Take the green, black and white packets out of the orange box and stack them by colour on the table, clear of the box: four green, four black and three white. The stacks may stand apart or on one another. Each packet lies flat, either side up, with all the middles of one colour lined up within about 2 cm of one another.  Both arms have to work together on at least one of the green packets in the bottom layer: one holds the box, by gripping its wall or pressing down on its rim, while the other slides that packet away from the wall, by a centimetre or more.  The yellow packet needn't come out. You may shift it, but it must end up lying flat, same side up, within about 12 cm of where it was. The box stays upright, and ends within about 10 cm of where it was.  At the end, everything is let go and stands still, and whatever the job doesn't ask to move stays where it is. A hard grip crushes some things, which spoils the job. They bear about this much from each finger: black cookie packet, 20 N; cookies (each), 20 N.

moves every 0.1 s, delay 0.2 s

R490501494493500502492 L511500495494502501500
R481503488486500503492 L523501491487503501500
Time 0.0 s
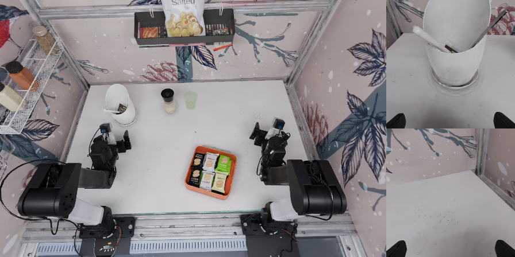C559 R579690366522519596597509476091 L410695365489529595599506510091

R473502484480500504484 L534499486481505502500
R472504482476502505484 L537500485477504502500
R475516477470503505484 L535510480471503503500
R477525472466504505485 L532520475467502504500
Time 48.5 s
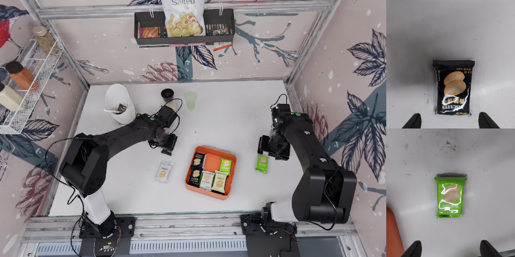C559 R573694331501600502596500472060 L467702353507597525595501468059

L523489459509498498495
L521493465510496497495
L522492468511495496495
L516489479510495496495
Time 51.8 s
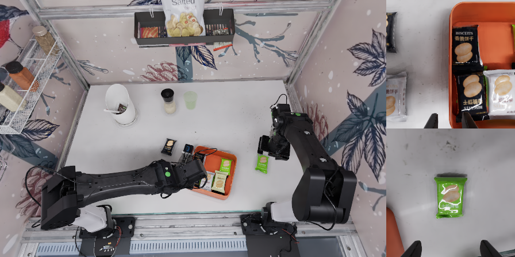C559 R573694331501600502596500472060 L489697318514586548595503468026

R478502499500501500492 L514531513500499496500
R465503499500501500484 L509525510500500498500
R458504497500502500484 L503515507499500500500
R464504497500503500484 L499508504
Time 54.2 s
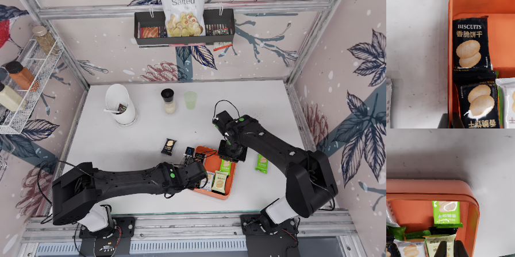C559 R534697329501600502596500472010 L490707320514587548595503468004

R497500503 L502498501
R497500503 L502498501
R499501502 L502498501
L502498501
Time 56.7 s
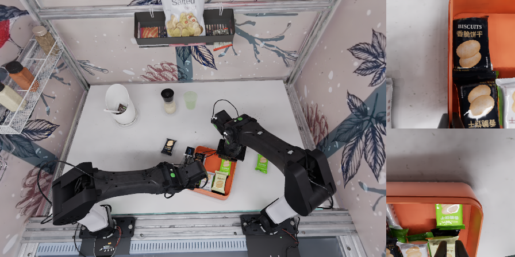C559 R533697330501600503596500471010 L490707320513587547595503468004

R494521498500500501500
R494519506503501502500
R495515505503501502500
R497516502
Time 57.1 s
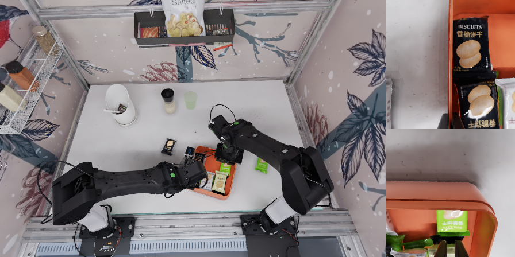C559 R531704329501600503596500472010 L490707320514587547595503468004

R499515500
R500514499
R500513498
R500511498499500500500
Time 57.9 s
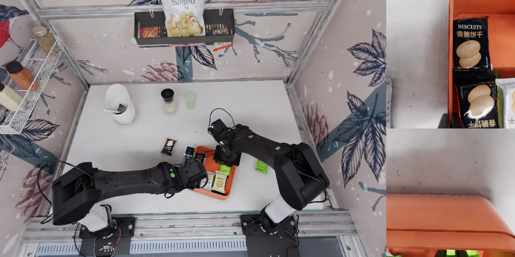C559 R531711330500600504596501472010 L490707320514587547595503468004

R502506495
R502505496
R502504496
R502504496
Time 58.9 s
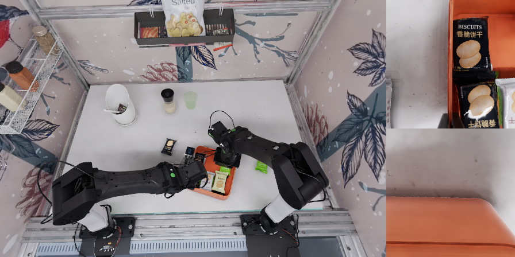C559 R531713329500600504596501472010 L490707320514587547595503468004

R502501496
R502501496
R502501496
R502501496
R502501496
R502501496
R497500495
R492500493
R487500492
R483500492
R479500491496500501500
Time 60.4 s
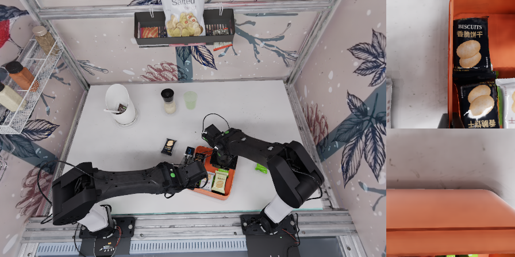C559 R527713327507600504596495472010 L490707320514587547595503468004

R480499498498501506500
R483488501499501506500
R484477501499500507500
R492462497497499505540
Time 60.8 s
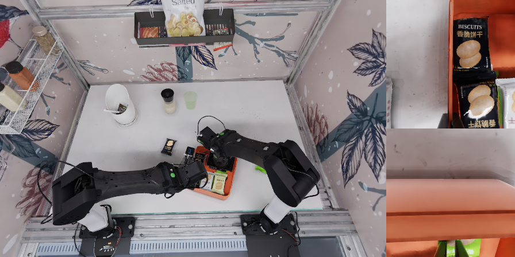C559 R526713326507600504596494471010 L490707320514587547595503468004

R502449496497498503540
R503445503501497504531
R501447508504496506510
R499463509504497506505
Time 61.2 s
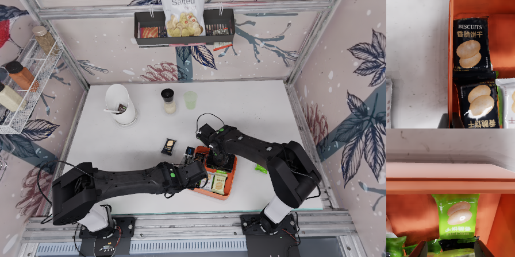C559 R526704324506600498596494473053 L490706320514587547595503468004

R497476507503497505500
R495484505503498504500
R493485506504498505500
R492485508505499505500
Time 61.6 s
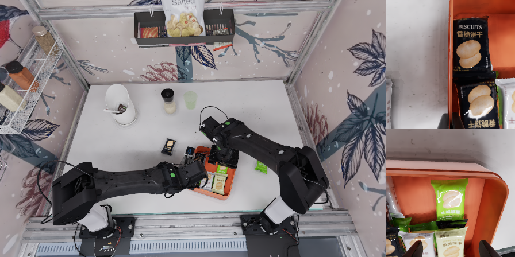C559 R527698324506600498596494474058 L490706320514587547595503468004

R492485509505499506500
R492487509505499505500
R494491506504499504500
R497496503
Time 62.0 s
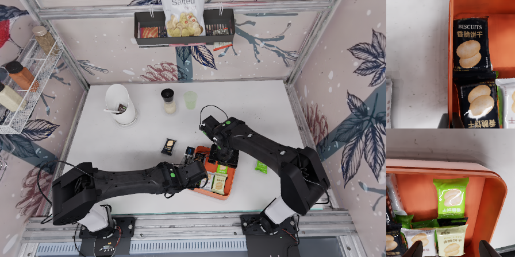C559 R526695325502600501597498475058 L490706320514587548595503468004

R499500502
R499501502
R499501502
hold
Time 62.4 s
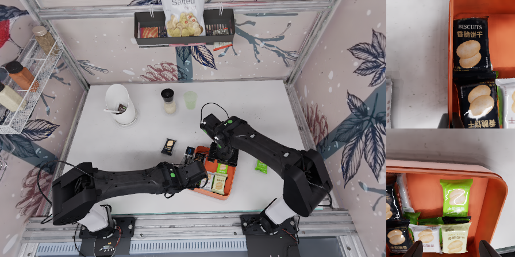C559 R525694326501600502597499476058 L490706320514587548595503468004

hold
hold
hold
hold
hold
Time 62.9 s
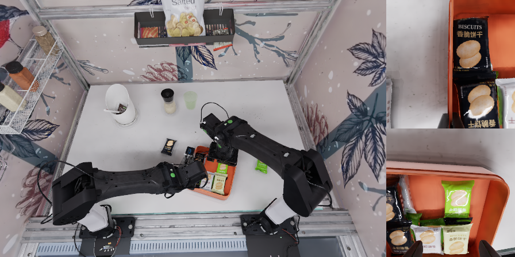C559 R525694326501600503597500476058 L490706320514587548595503468004

hold
R504510499
R506520500499501500500
R505527503500501500500
R501527506502501502500
R497525507503500502500
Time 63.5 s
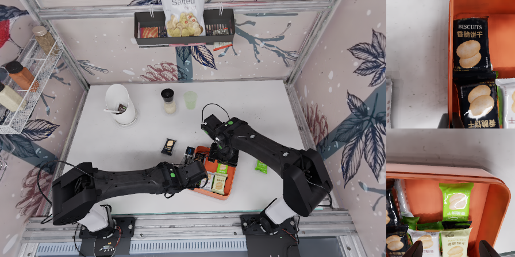C559 R527699326501600502597499474058 L490706320514587548595503468004

R497525504
R498524502
R499525501499499499500
R500523500
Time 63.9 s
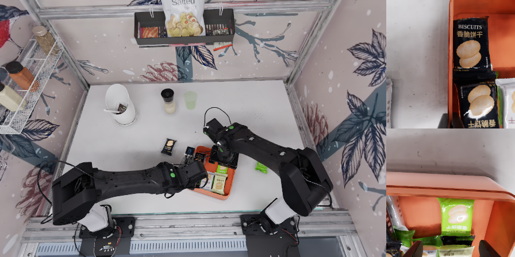C559 R527704327499600505596503474058 L490706320514587548595503468004

R500521499
R501519498498500499500
R502517497
R502517497497500498500
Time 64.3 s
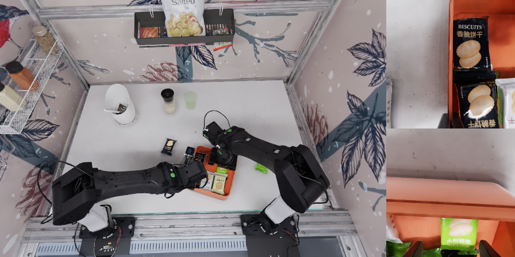C559 R526709328499600505597503474058 L490706320514587548595503468004

R502516496497500498500
R503513496497500498500
R504511494497500498500
R504509494497500498500
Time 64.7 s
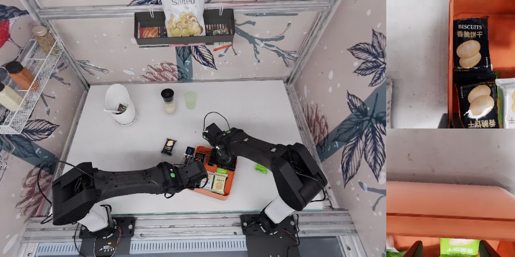C559 R526712328499600505597502474058 L490706320514587548595503468004

R503508494497499498500
R503507495497499498495 L500500500500500500524
R503507495497500498495 L500500500500500500524
R503507495497500498495 L498502499499500501513
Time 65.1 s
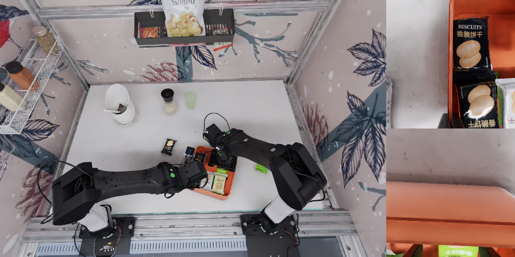C559 R527712327499600505597502474056 L491706320515586548595502468014

R503507495497500498495 L495508497498500504500
R502507495497500498495 L494509496497500504500
R502505496498500498495 L495509496497500504500
R502504497498500499495 L495509497498500504500
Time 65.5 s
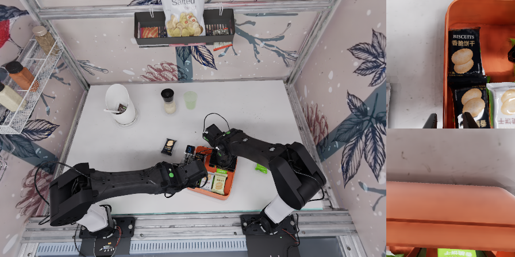C559 R527713327500600504597501474049 L492704321517585550595500468028

R502502497499500499495 L496508497498501504500
R501502498499500500495 L497506498498501503500
R500501498499500500495 L498504499
R500501499500500500495
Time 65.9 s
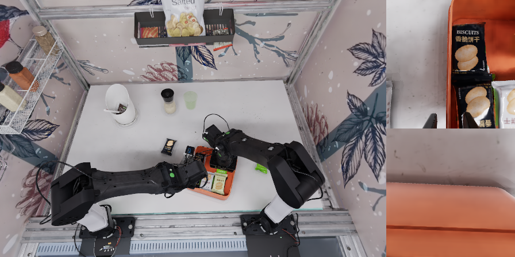C559 R528714327501600503597500474042 L490706320514586548595502468028

R500501499500500500495
R499501500500500500495
R499501500500500500495
R498500501
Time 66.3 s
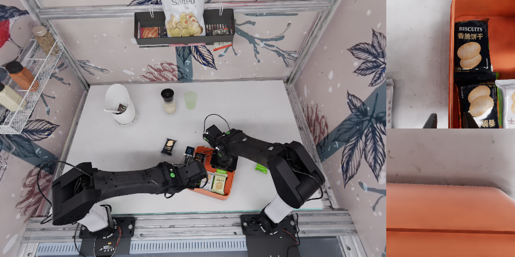C559 R528714326502600502597499474035 L490706320514587548595503468028

R498499501
R498499501
R498499501
R498499501
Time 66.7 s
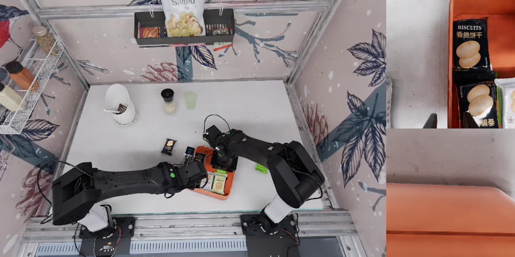C559 R528714326502600502597498474035 L490706320514587547595503468028

R498499501
R499494505 L499486496
R501489510 L498473493
R502475507499500500500 L493462488500499502500
R503462504 L488453486500499502500
R507452498498500498500 L492462488501499500500
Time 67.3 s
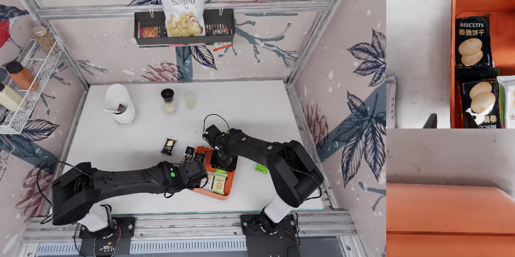C559 R527713327501600501597499474035 L489703319512588546595505468028

R511447493497500497500 L494476493501499499500
R514445490497500497500 L499489497502498498500
R523453494500500499500 L501492499502499498495
R532461498503500501500 L502492499502499498495
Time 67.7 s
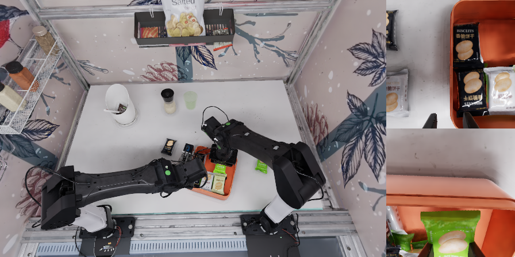C559 R527700328502600500597498474035 L488695317512588546594504467028

R543473498 L502492499502499498495
R548482496 L502492499502499498500
R536491492500497499500 L502492499502499498500
R537497490499496499500 L507493507502499501500
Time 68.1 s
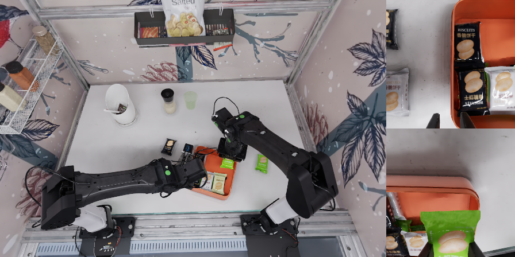C559 R537692329500600503596501471035 L488695317512588546595504468021

R538499491500496499500 L512494515501499505500
R543499491 L515498521501499507500
R545497493503498500500 L514506527500499512500
R540497495503497500500 L509510529500499515500
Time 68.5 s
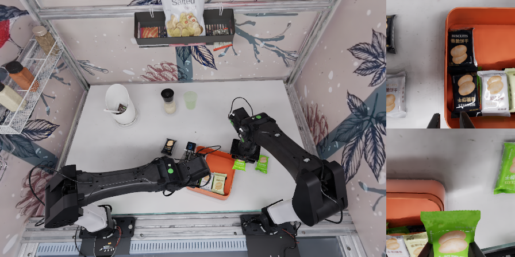C559 R549694327501600500595499470035 L494693319512588546595504468021

R536498495503497499500 L508508529500499516500
R530498496503496499500 L505506525500500514500
R521497497503496499500 L499504517500501512500
R518496499503496499500 L496505514499500511500
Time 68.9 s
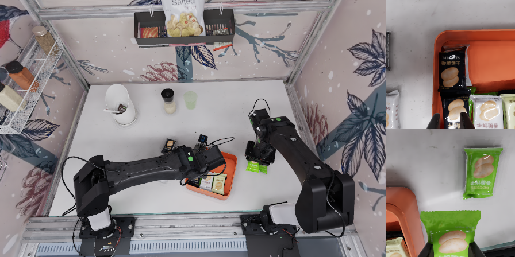C559 R560694325500600499595499469035 L500695327502589546594513469021

R516496499503497499500 L495505513499500510500
R516497498503498499500 L497506513500500509500
R515497498503498499500 L496506512500500509500
R514496498503498499500 L496506511500500509500
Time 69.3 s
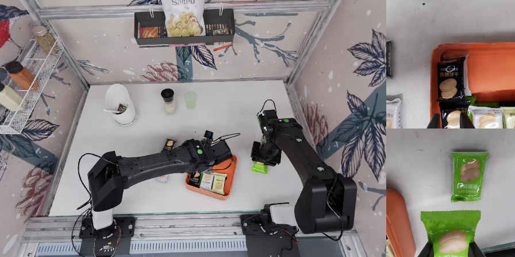C559 R565695325500600499595500470034 L502695331497589545593519468021

R513495499504498499500 L497505511500500508500
R513496498504499499500 L496505512500499508500
R511496498503499499500 L495505511500499508500
R509495499503499499500 L494505509500499507500
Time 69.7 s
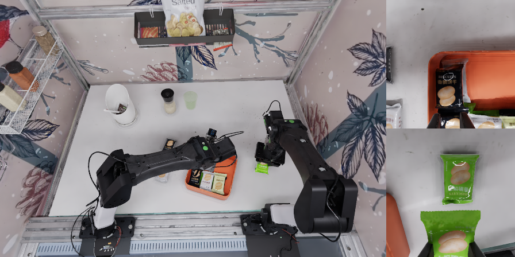C559 R568695324500600500596500471035 L504695333494589545592522468021

R506495500503498499500 L492506506500500506500
R505495500503499498500 L491505504500500505500
R504495499503499498500 L492505504500500504500
R504495499503500498500 L492505504500500504500
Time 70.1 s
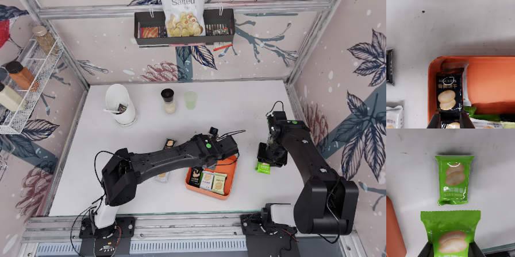C559 R569696324500600500596500471035 L504695334492589544592524468021

R504495499 L492505504500499504500
R504495499 L493505504500499504500
R503497499 L494505502500500503500
R503499499 L497504501
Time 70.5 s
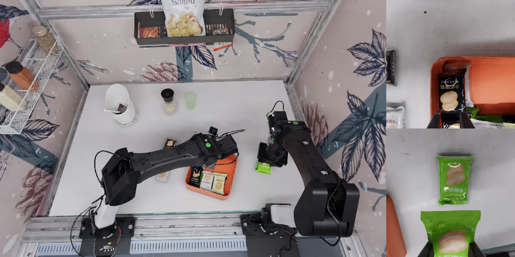C559 R569694324500600503596501471035 L503696335490589545591526469021

R502500499
hold
hold
hold
